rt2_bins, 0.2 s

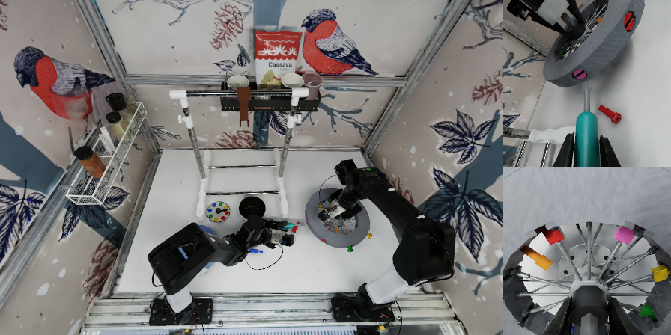R 298 -262 131, 2 0 -100, 86 51 2, 32. L 260 -56 102, 43 -84 -34, -73 -9 -68, 21. Camera -93 87 894, 63 -2 -77, -1 -100 1

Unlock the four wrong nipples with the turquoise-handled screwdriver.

0 128 128 128 128 128 128 255 128 128 128 129 128 128 255
